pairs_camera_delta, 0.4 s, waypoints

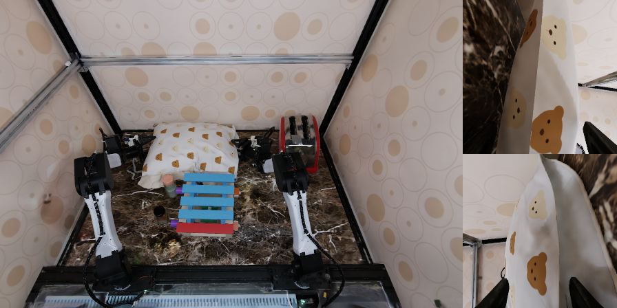R 17 -41 1102, -76 -34 56, 16 73 66, 64. L -390 -43 1085, 80 -32 52, 13 -75 -65, 90. Camera 866, 0 -64 -76

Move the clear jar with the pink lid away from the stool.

R: position x=+27 y=+4 z=+8 rotation rx=-1.0 ry=+2.9 rz=+3.2 grip=+1 | L: position x=-22 y=-5 z=+1 rotation rx=+1.3 ry=-3.4 rz=-3.2 grip=+1
